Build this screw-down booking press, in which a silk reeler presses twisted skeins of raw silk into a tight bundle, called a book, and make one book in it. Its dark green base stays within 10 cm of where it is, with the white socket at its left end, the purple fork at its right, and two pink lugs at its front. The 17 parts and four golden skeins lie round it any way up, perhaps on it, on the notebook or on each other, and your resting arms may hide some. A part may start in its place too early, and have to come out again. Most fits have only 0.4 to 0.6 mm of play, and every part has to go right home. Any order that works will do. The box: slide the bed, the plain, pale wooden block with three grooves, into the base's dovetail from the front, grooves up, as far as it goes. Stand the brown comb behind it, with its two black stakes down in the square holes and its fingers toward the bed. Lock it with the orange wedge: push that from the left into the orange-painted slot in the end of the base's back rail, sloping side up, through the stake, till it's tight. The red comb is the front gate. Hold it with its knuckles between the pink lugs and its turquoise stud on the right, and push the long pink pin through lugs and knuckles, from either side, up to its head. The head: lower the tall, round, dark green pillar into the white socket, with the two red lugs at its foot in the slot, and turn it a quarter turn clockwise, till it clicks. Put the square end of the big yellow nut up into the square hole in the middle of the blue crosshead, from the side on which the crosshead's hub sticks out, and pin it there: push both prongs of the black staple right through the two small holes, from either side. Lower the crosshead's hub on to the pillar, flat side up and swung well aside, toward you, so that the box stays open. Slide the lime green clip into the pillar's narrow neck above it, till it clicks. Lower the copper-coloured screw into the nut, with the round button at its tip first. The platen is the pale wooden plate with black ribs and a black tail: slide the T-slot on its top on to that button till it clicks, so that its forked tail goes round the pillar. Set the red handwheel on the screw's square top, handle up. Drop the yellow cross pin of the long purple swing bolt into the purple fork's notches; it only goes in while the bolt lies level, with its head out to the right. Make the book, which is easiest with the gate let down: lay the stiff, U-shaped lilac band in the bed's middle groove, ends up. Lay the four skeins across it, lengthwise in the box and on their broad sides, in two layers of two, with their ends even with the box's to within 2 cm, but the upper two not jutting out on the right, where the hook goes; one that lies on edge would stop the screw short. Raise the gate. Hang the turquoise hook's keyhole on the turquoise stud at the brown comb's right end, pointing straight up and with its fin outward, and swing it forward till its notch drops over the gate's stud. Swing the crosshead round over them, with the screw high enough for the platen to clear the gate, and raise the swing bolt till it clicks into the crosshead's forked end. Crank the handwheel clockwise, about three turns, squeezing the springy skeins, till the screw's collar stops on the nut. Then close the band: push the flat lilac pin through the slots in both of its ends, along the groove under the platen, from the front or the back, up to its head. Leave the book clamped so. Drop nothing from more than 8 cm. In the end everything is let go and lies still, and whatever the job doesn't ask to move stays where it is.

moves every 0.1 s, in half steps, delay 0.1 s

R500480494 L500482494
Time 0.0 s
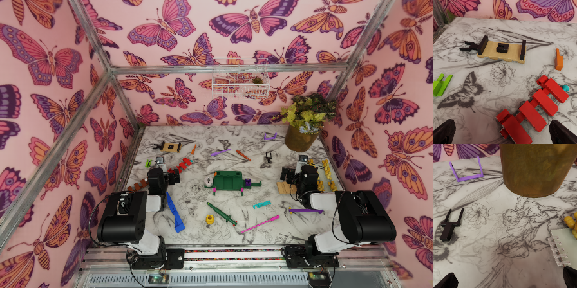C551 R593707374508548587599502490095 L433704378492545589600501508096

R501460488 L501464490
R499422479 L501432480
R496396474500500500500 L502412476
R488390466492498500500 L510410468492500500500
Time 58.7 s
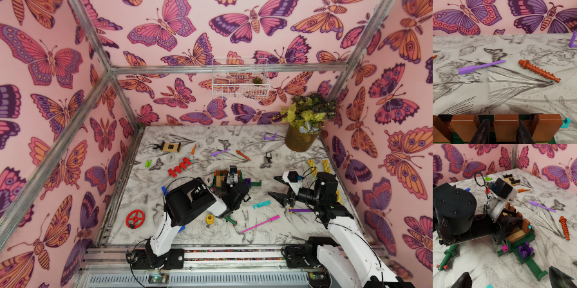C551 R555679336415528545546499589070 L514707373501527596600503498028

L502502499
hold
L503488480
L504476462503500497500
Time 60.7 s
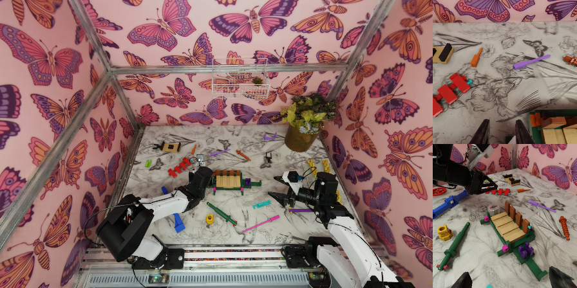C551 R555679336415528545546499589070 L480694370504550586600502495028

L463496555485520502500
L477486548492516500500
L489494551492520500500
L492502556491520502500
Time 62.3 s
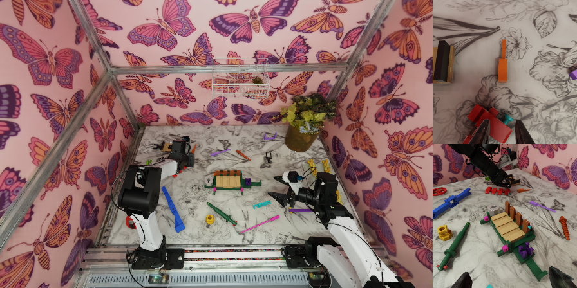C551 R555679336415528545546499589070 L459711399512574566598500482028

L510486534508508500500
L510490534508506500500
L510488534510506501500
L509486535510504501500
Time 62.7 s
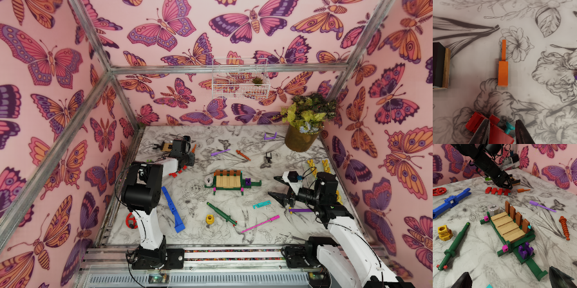C551 R555679336415528545546499589070 L459713401513575565598500481028

L509484535513504499500
L509480537513504499500
L508476533515504500500
L509470531515504500500
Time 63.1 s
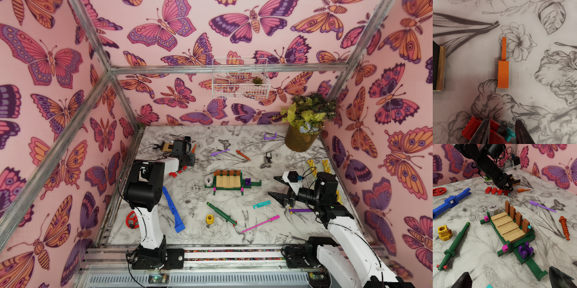C551 R555679336415528545546499589070 L460716403513576564598500481028

L509468529515504500500
L507468529515504500500
L507468529515504500500
L508472525513504499500
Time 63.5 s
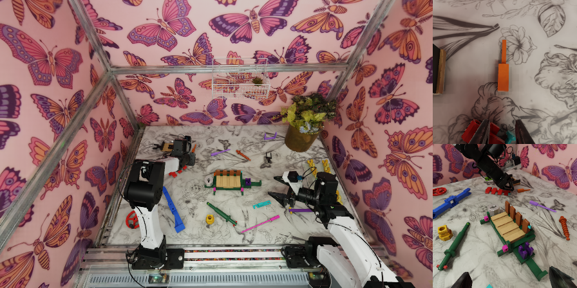C551 R555679336415528545546499589070 L460715404513575565598500481028

L506482516508504500500
L504492507
L502500500
hold
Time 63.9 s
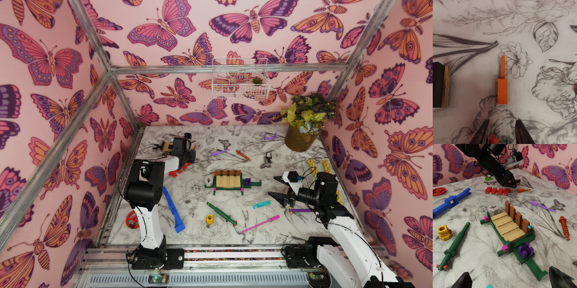C551 R555679336415528545546499589070 L461711407514572568598501479028

hold
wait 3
L500512506498498500505
L500520515498498500505
L502526523
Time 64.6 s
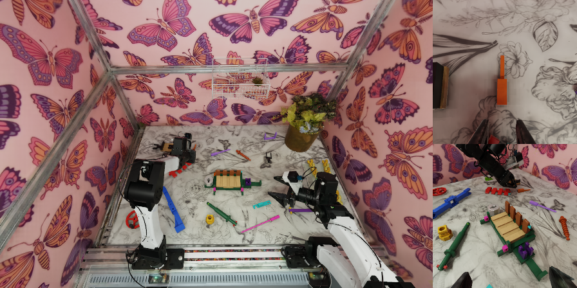C551 R555679336415528545546499589070 L461713407514572568598501479031

L503524528
L503512521
L503506521
L501506519
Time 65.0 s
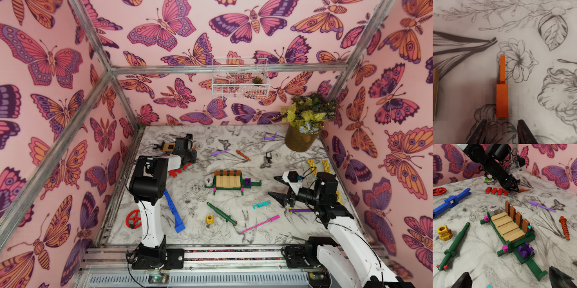C551 R555679336415528545546499589070 L461717410514573567598501479033

L503508521
L502506515
L501506513
L501504513
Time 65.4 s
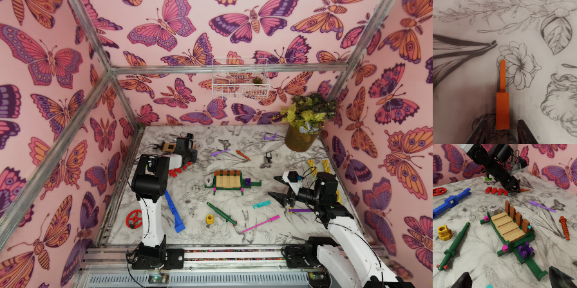C551 R555679336415528545546499589070 L462719412514573567598501479033

L502506515
L502510515
L501508513
L498502508
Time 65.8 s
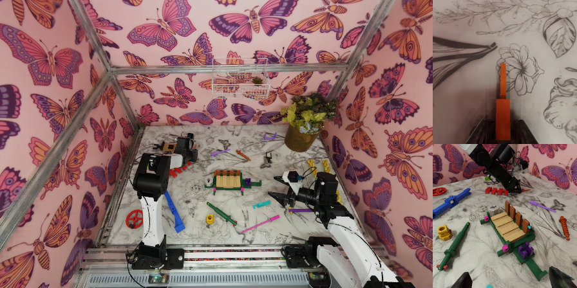C551 R555679336415528545546499589070 L462721414514572568598501479033

hold
hold
hold
R500500500500500500460 L500500502500498498468
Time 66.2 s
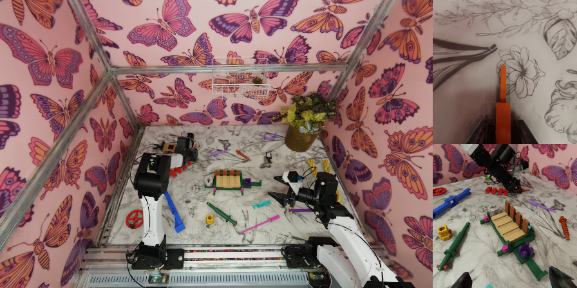C551 R555679336415528545546499589069 L462721415514572568598501479033

R500500500500500500460 L500500502500498500468
R500500500500500500460 L500500502500498500486
R500500500500500500469 L500500502500498500489
R500500500500500500479 L498500501500498500489
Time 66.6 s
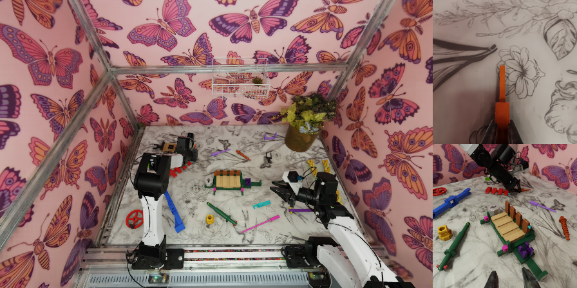C551 R555679336415528545546499589001 L462721415514572568598501479013

L498500500500498500489
hold
hold
hold
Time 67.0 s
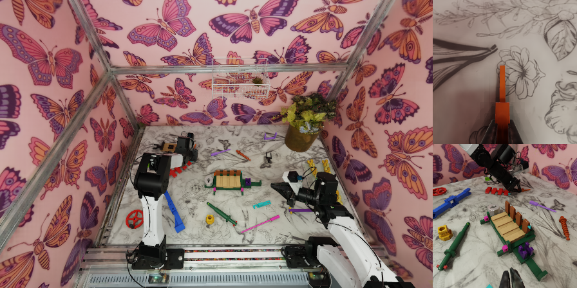C551 R555679336415528545546499589000 L462721415514572568598501479013

R484488506493500494500 L500478500
R468478510488500489500 L498458500
R445458521478498480500 L500428494500504500490
R435446529472502474500 L499400487502510500490
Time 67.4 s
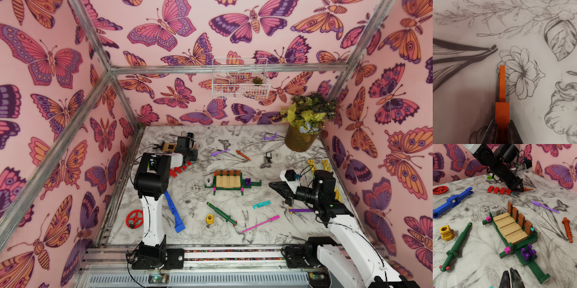C551 R552676337415531542544499590000 L462720415514573567598500479012

R434452533467506469500 L504404476504522499490
R441466530463512466500 L508420469504534499490
R459482523465514468500 L507454465502538500490
R462480521465514468500 L508482453498544501490
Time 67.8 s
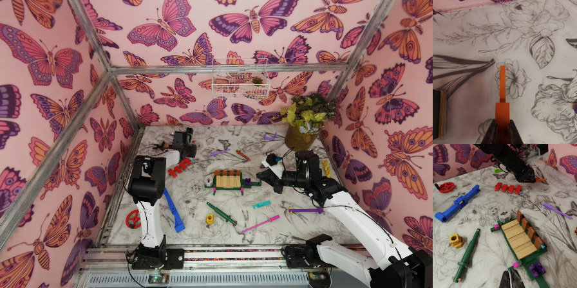C551 R538666341418547533540505592000 L462709414519571568596500472012

R460478521465512468500 L512494443497548503490
R461480515468510471500 L514492446498544501490
R459478514469508469500 L516484444502550500490
R458480512463510466500 L519478441502556499490
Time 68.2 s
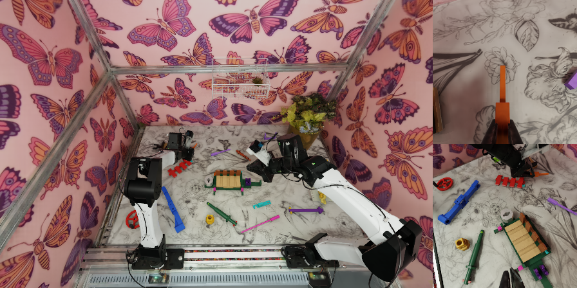C551 R529659346425561527542511590000 L462711409530573561590500456012

R471488509472508472500 L517478449502546499490
R480504507468514471500 L518480445502548499490
R493520502463520466500 L522484438502552499490
R495530511461526465500 L521486427500560498490
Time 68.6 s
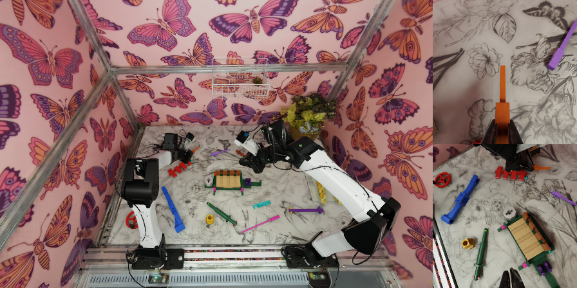C551 R522654350436574520548518586000 L464710404543573554578501437012

R507546512463532466500 L518486422500564498490
R535572507463540466500 L520484421500566498490
R547580508467544467500 L522478423501568496490
R551582511473546470500 L525474426503568495490
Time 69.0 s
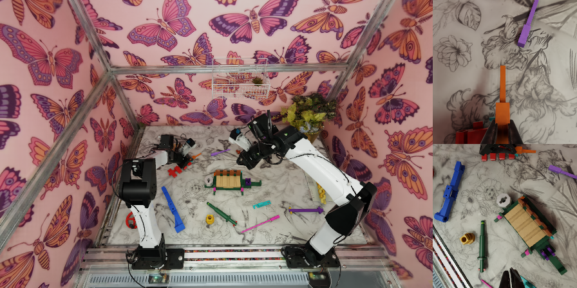C551 R521660352448584516561523576000 L464712396553574541561500421012

R554590514474548471500 L523476425501568494490
R556600514474550471500 L523490419498566493490
R559600521474552471500 L522498415494566492490
R558596525476552473500 L520506412492566492490
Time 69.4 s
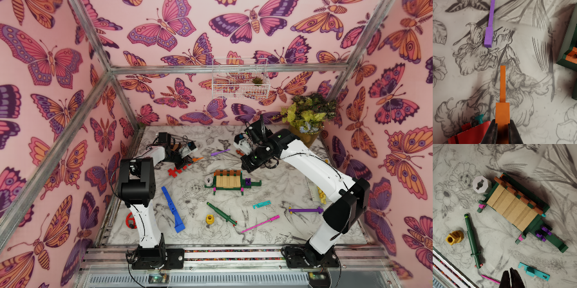C551 R527671353462592514577523559000 L466708390562574527536505407012

R555594527480550474500 L519506408490566491490
R554594524480550474500 L523514417490556491490
R555592520480550474500 L530524425490546489490
R554592522480550472500 L545522439490530489490
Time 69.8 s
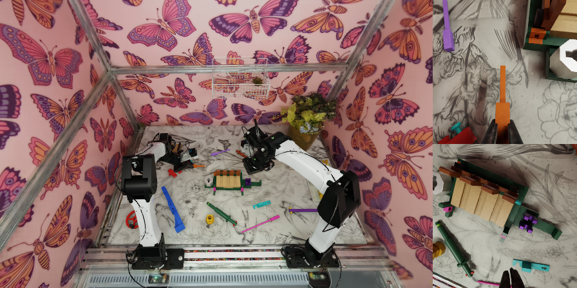C551 R534684356476596510591519537000 L467711383566575510509504401012

R557592521480550472500 L558514453490520489490
R555594518480546472500 L554504460490512489490
R554596514482544475500 L538500466490508489490
R542570507487532480500 L518498471490502489490
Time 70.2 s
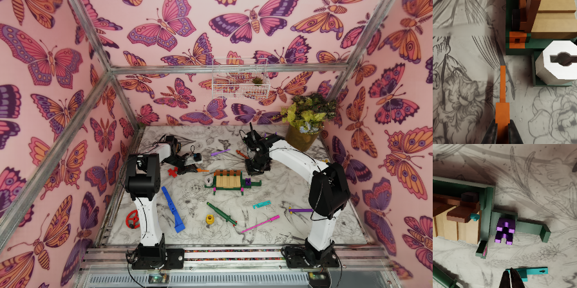C551 R540697360488599504598511514000 L473714379566575503499505400012

R531564502491522485500 L511496474488500489490
R521560499495514488500 L509496471488500489490
R517564498496508491500 L510494470488500489490
R515568498496506491500 L509494473488500491490
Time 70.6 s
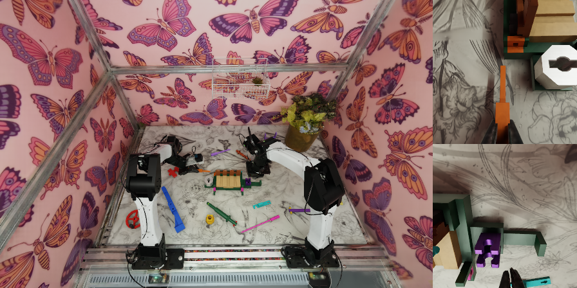C551 R542705361492600502600507503000 L474715379567574502498505400012

R515562498496504491500 L505492481491500494490
R513556499498504491500 L502490490495500497490
R513548499498504491500 L501492494
R513542497498504491500 L499494498
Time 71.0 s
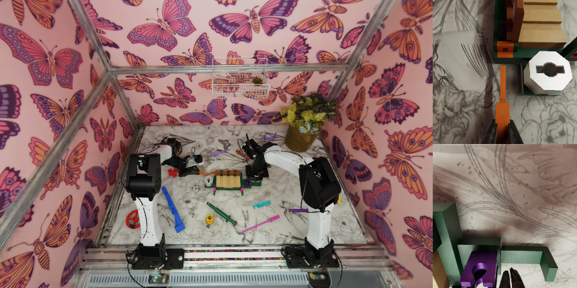C551 R542713361493600501600507502000 L475715376570572499498500400013

R516538494496502491500 L500496502
R519536488494502490500 L500496502
R521536483490502489500 L499496504
R523534481489502487500 L499496504
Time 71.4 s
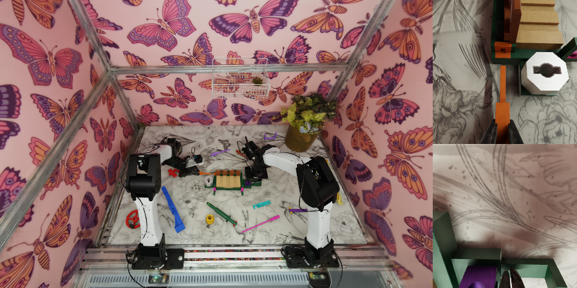C551 R542716361493600502600507502000 L475715375570572498498499400013

R521532481489502487500 L499496504
R524530479488502489500 L499496504
R524532477489502487500 L499496504
R525534475489502487500 L499496504
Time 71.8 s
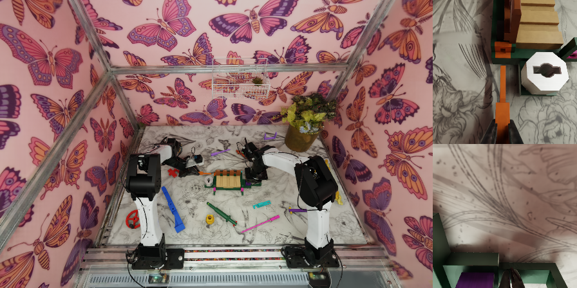C551 R542718361494600500600506502000 L475715375570572498498499400013

R525534475489502487500 L499496504
R525534475489502487500 L499496504
R525534475489502487500 L499498504
R525534475489502487500
R525534475489502487500
R525534475489502487500
R525534475489502487500
R525534475489502487500
R525534475489502487500
R525534475489502487500
R525534475489502487500 L506504500
R525534475489502487500 L513506499
R525534475489502487500 L519508499501500502490
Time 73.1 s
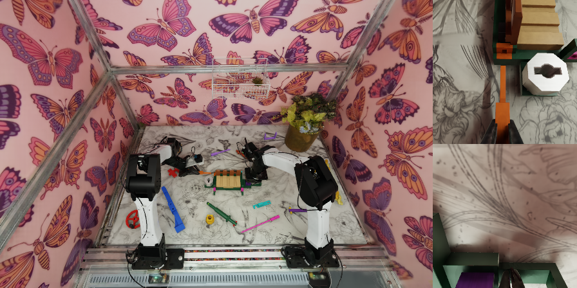C551 R542718361494600500600506502000 L475714376570572499498500400013

R525534475489502487500 L515508500
R525534475489502487500 L517508496
R525534475489502487500 L518510492
R525534475489502487500 L515510491
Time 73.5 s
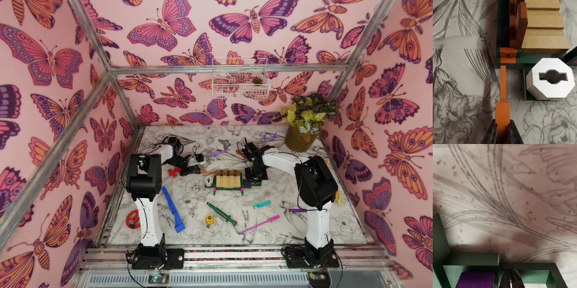C551 R542718361494600500600506502000 L477714377569572500499502400013

R525534475489502487500 L515510489
R525534475489502487500 L515510491
R525534475489502487500 L511510490
R525534475489502487500 L509510490
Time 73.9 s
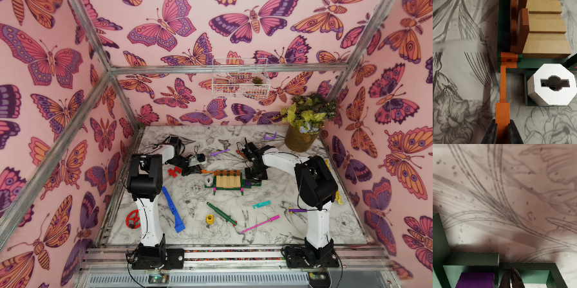C551 R542718361494600500600506502000 L478714377569572500499502400013

R525534475489502487500 L507512489
R525534475489502487500 L505512489
R525534475489502487500 L505512489
R525534475489502487500 L504508493
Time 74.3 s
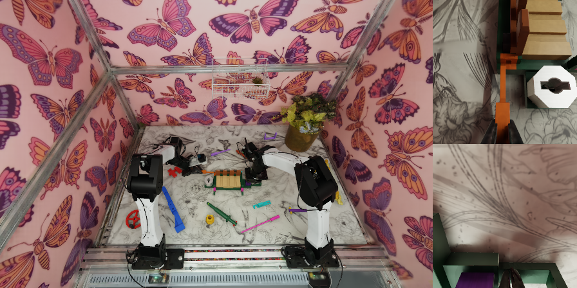C551 R542718361494600500600506502000 L479714376569572500499501400013

R525534475489502487500 L503504497
R525534475489502487500
R525534475489502487500
R525534475489502487500
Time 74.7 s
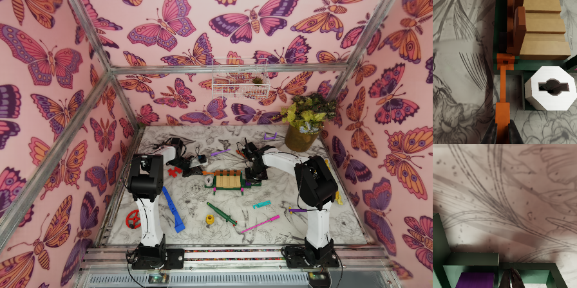C551 R542718361494600500600506502000 L479715376569572500499501400013

R525534475489502487500
R525534475489502487500
R525534475489502487500 L504500499
R525534475487502486500 L507500498500502500490
R525534475489502487500 L509500496
R525534475489502487500 L511500499502502499490
R525534475489502487500 L511500499
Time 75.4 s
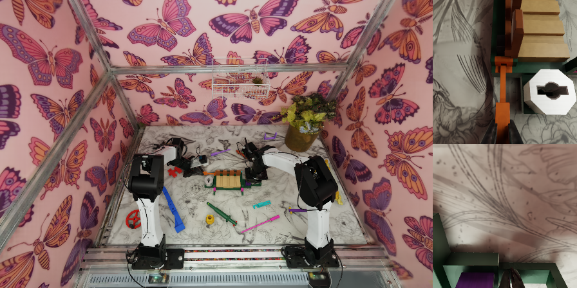C551 R542718361494600500600506502000 L481715375569572499498501400013

R525534475489502487500 L513500499
R525534475489502487500 L515500500
R525534475489502487500 L518500501
R525534475489502487500 L515500500
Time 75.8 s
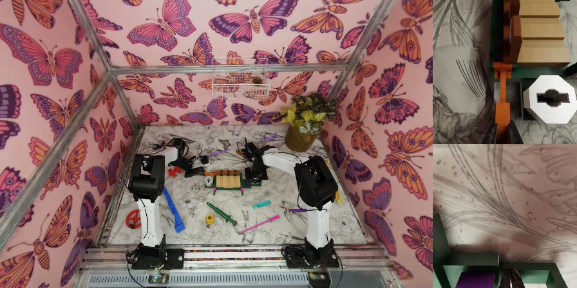C551 R542718361494600500600506502000 L482715375569572500497502400013

R525534475489502487500 L515500500
R525534475487502486500 L515502500
R525534475487502486500 L511502499
R525534475489502487500 L513502499
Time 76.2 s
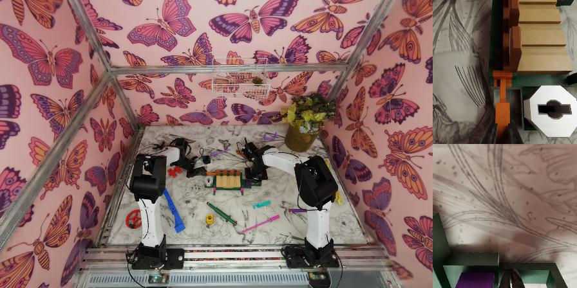C551 R542718361494600500600506502000 L485715375569572500497502400013

R525534475489502487500 L515502500
R525534475489502487500 L513502499
R525534475489502487500 L515502500
R525534475489502487500 L515502500
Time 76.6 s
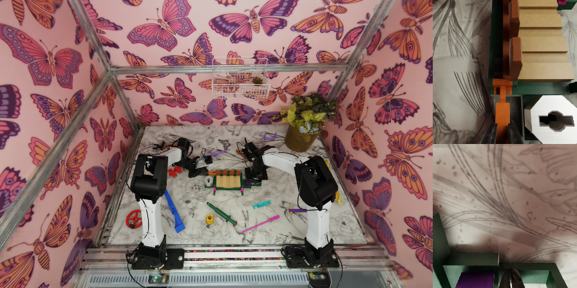C551 R542718361494600500600506502000 L487715375569572500497502400013

R525534475489502487500 L510502501
R525534475489502487500 L513504499
R525534475489502487500 L515504500
R525534475489502487500 L512504501
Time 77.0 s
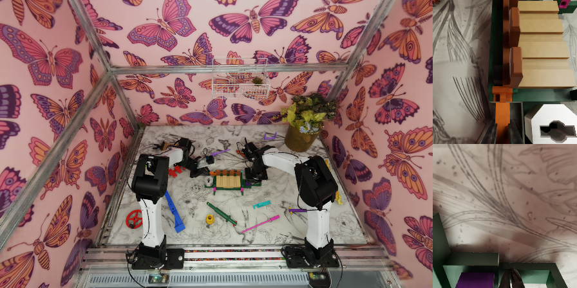C551 R542718361494600500600506502000 L489715375569572500497502400013

R525534475489502487500 L508504500
R525534475489502487500 L502504500
R525534475489502487500 L502504500
R525534475489502487500 L502504500
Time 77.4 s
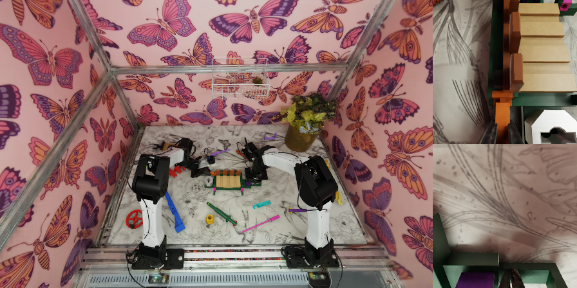C551 R542718361494600500600506502000 L490715375569572500498502400013

R525534475489502487500 L502504500
R525534475489502487500 L502504500
R525534475489502487500 L502504500
R525534475489502487500 L502504500
R525534475489502487500
R525534475489502487500
R525534475489502487500 L502504499
R525534475489502487500 L502504499
R525534475487502486500
R525534475489502487500 L500504498
R525534475489502487500
R525534475489502487500
R525534475489502487500
R525534475489502487500
R525534475489502487500
R525534475489502487500
R525534475489502487500 L500500500
R525534475489502487500
R525534475489502487500
R525534475489502487500
R525534475489502487500 L506500501
R525534475489502487500 L510500502
R525534475489502487500 L516500502
R525534475489502487500 L520500501
R525534475489502487500 L525500500
R525534475489502487500 L529500501
R525534475489502487500 L500500500500500500490
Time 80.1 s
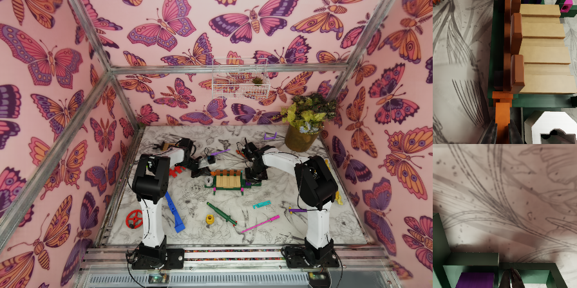C551 R542718361494600500600506502000 L490715375569572500499501400013

R525534475489502487500
R525534475486502488500
R525534475488502489500
R525534475488502489500 L502500499500500500514
R525534475487502486500 L502500499500500500513
R525534475487502486500 L502500499500500500511
